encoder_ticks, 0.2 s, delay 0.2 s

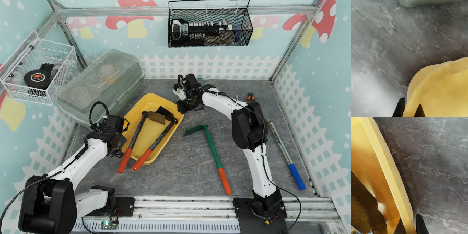R joints 31 132 109 -39 -14 0, 458 15 63, 27 42 -87, 59 -78 -20, 9. L joints -10 67 35 -36 -19 -57, 248 317 64, 38 26 -89, 77 -62 15, 9. Camera -123 35 829, 57 0 -82, 1 -100 0
2402,3553,3289,1601,1890,2046,9,1937,2812,2450,1636,1834,1396,9

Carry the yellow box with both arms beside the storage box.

2400,3547,3259,1630,1865,1991,0,1944,2822,2428,1694,1799,1385,1
